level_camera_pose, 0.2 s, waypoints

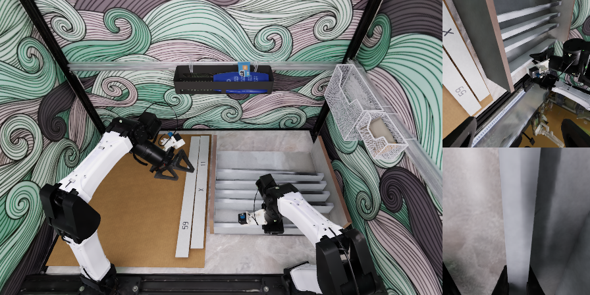R 166 827 317, 0 100 1, 2 -1 100, 15. L -134 630 421, 72 67 -17, 65 -74 -19, 93. Camera 895, -1 76 65, 100 1 0
R542707329500600501502499600015 L466658355572567483565426481093

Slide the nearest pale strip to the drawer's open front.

R541707329501600501502499600000
